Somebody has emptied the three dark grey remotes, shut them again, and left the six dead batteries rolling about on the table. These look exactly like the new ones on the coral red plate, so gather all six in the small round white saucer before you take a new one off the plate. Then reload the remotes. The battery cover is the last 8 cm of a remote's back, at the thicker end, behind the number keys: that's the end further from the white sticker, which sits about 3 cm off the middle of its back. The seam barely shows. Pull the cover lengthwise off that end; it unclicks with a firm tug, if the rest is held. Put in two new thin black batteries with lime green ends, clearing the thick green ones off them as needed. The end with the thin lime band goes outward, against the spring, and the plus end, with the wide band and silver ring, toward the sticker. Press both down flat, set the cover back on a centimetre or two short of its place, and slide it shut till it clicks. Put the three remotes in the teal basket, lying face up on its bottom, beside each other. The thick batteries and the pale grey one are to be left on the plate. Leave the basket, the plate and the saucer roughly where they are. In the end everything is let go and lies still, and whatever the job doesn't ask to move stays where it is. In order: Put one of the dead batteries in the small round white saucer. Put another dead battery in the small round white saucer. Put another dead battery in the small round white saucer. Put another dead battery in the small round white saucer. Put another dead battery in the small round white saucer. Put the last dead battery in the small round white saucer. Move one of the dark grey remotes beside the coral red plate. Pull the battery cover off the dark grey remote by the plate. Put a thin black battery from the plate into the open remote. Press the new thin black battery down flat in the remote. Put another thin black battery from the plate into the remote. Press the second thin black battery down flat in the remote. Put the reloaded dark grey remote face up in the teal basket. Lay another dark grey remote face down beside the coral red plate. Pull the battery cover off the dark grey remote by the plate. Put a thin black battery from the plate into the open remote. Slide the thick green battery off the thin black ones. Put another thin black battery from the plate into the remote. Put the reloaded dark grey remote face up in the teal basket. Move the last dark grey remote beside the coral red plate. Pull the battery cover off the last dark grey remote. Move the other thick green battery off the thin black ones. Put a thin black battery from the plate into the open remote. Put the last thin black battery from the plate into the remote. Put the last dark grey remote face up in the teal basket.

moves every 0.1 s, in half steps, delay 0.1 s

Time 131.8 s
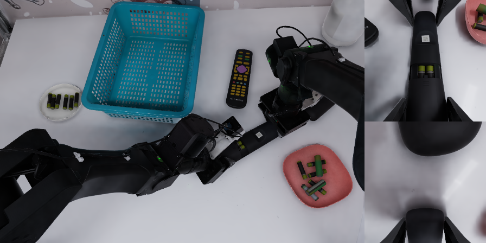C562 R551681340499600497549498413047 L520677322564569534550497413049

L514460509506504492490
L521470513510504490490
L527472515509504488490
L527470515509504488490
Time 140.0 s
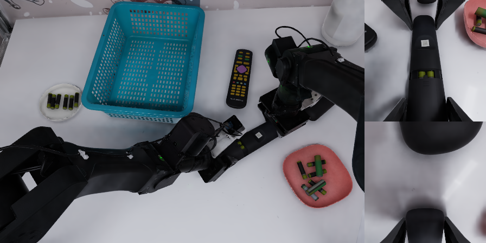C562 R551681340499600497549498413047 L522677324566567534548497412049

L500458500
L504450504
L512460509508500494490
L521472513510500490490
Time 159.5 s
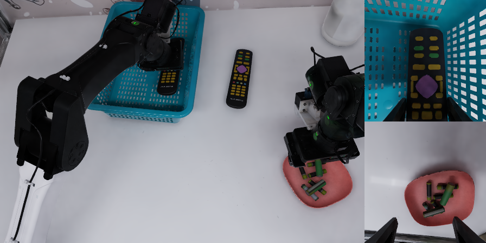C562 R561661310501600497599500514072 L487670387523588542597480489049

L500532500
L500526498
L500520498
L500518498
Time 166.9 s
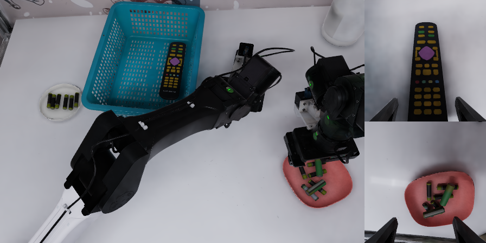C562 R561662311501600497599500514072 L530672367515572568598499479071

L498512492
L502506496
L504500498
L504500498
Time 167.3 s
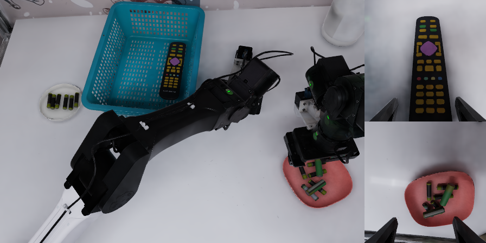C562 R561662311501600497599500514072 L529674366514573567598500479071

L504498498
hold
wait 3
L500498502500498500460
L500498502500498500460
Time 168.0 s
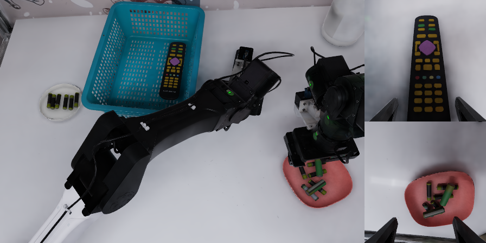C562 R561662311501600497599500514072 L529674365514573567598500478062

L500496502500500500460
L500496500500500500460
L500498500500500500460
L500498500500500500460
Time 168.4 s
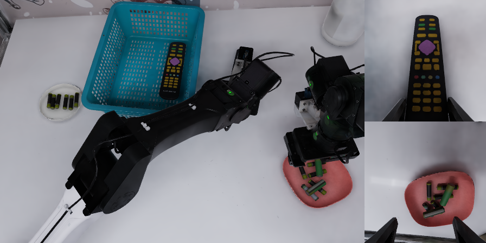C562 R561662311501600497599500514072 L529675366514573567598500479051

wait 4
R491502516506510510500 L500472500
R480506535515518519500 L500446500
R461508568528536535500 L504414496499496474490
R444510593536548550500 L508388492498492446490
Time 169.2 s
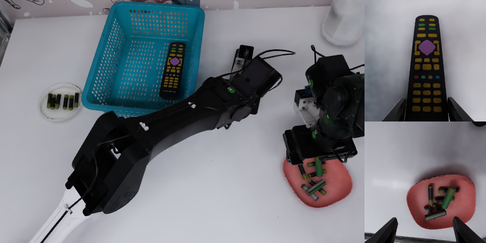C562 R559662313498600501599502511072 L529673365513574566598501479051

R431502617543558566500 L505366480492490420490
R424492633545560576500 L511330477496490400490
R422472640548558584500 L511310479497490386490
R422452638548554590500 L509308472499492380490
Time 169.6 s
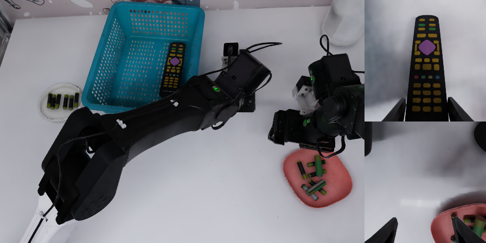C562 R550665326474594521595529489072 L527664359528574562596474487051

R425426625544544598500 L500326450493498380490
R427404617543534604500 L493340432491506380490
R434384595541518606500 L478354409489514380490
R437368573539508606500 L465356393489520380490
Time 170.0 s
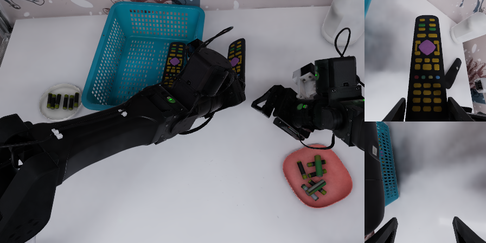C562 R539660341446571545569568477072 L521649350556558559573432498051

R443354535535492603500 L453368380491526386490
R450346504534480599500 L450374372493530392490
R461356480530470585500 L455386382500530406490
R470370465527462571500 L461396392502530418490
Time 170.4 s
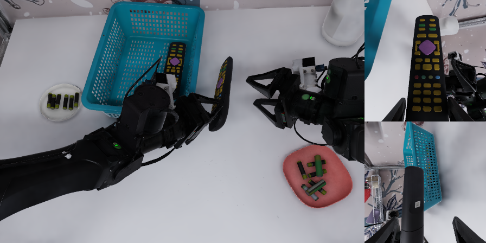C562 R531646346422533552529594484072 L510644332578536550537408509051

R480394465524464551500 L474400417509526434490
R488414464522470537500 L479406435514524445490
R495438472519480521500 L490410458516518459490
R501456482515488513500 L493420472519514469490
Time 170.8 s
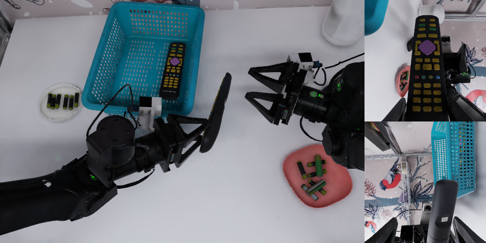C562 R528634342410508542505600491072 L506641321588519543515402513051

R504470492512494505500 L495428480519510475490
R506480496510496504500 L493440482517508481490
R508486498508498502500 L493448484515508483490
R508488498508500502500 L493452484515506485490
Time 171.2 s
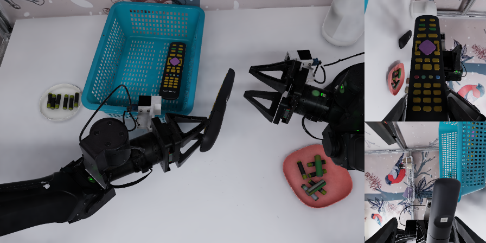C562 R527631340408503539501600494072 L506637320590513541509401511051

R508490500508500502500 L495456486513506487490
R504494500 L498466490512504491490
R502496500 L498480496508502496490
L498496500
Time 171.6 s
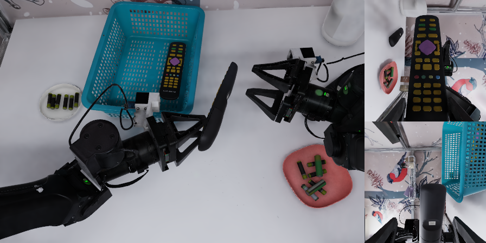C562 R528629340408501539500600498072 L505631318592505539503400505051

L498504502
L500506502
L500506502
L500506500
L500506502
L500506502
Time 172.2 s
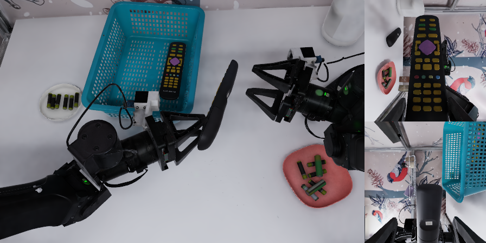C562 R528629340408501538500600498072 L505631318592504539502400504051

L500504502
L500504502
L500504502
R482506509 L500504500
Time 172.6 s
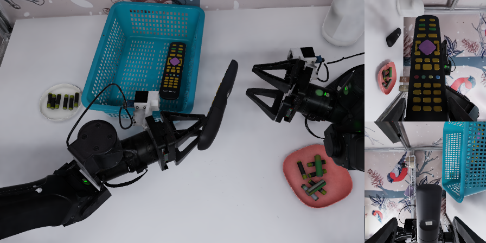C562 R528629340408501538500600498072 L505631318592504539503400504051

R463510516
R447510524500500498500
R433500531
R443488533508500498500
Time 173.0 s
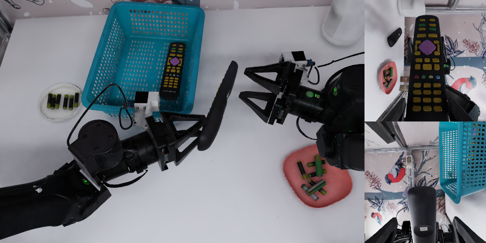C562 R524633341407502537500600495072 L505631318592505539503400504051

R457486530508502498500
R475490521506504498500
R485492515506504498500
R488492511506502498500
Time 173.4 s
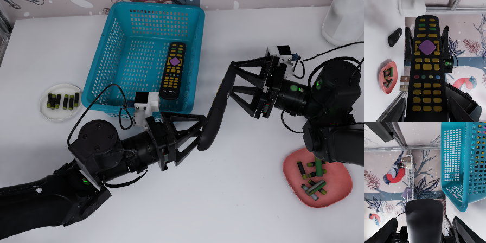C562 R518632344407502537501600496072 L505631318592505539503400504051

R490492510
R490492508
R490490508
R492492506
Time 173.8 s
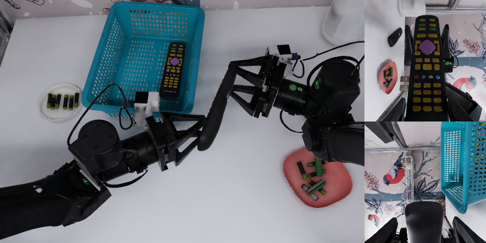C562 R518632345408502538501600497072 L505631318592505539503400504051

R494496502
hold
hold
R500500500500500500460
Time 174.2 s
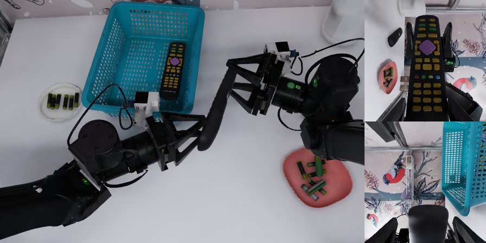C562 R517631345408502538502600498072 L505631318592505539503400504051

R500500500500500502460
R500498500500500502460
R500496500500500502460
R500496500500500502460
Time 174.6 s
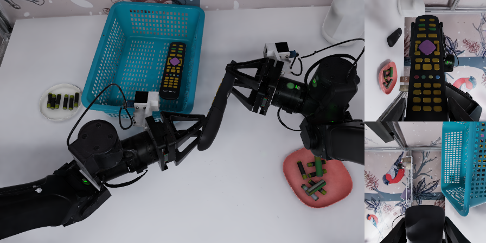C562 R517632345408502538502600498047 L505631318592505539503400504051

R500496500500500502460
hold
R500496500
R500496500
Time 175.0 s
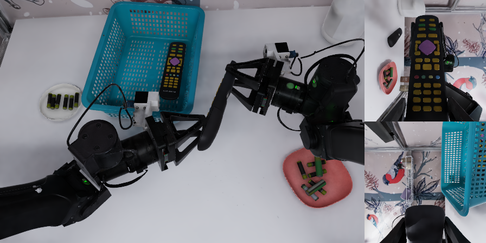C562 R517632345408502538502600498047 L505631318592505539503400504051

R500496500
R500496500
R500496500
R500496500
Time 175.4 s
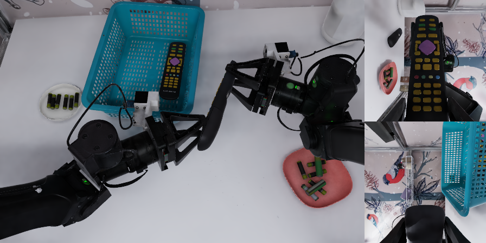C562 R517632345408502538501600498047 L505631318592505540504400504051

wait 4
L500502500498500500522
L500502500498500498522
L500502500498500500519
hold
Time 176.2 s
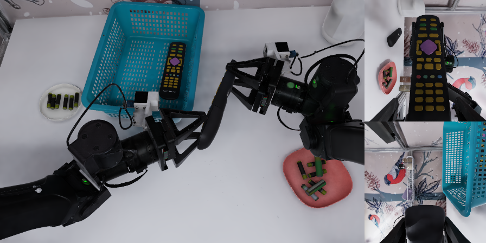C562 R517631346408501538500600497047 L505631318592504540503400505071

L500504500
L500504502
L482504509
L467504515
L447504524
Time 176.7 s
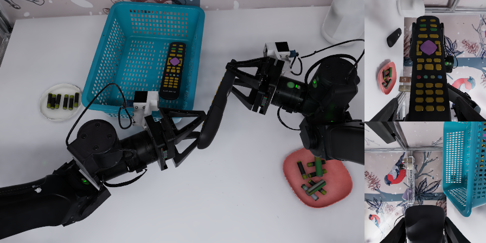C562 R517631346408501538500600497047 L504631319591504540502400505071

L441504523
R502504498498502494490 L452508512504506504500
R506504496493504488490 L468514501508510508500
R512502493487508477490 L492506492513516521500
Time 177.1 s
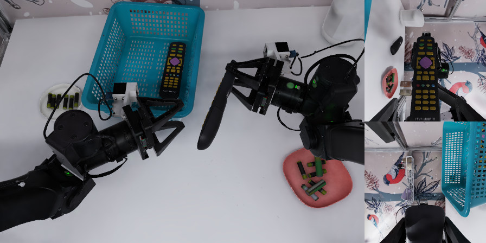C562 R517632346408503539502600497047 L494630324590504543502400504071

R518494491485512467490 L504494494519518533500
R526494491478516455490 L516478495526522547500
R532506489469520443490 L520470501533522557500
R537538480455524434490 L526492497537524570500
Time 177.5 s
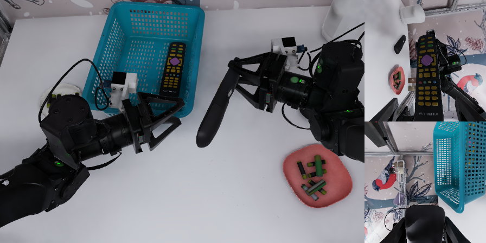C562 R519628346412519544517598492047 L495626325592511537515401493071

R543562472445526426490 L528520489538526580500
R550592462434528421490 L531556481540526588500
R558610455430530417490 L531578481544526592500
R564628451426532417490 L531608483550524594500
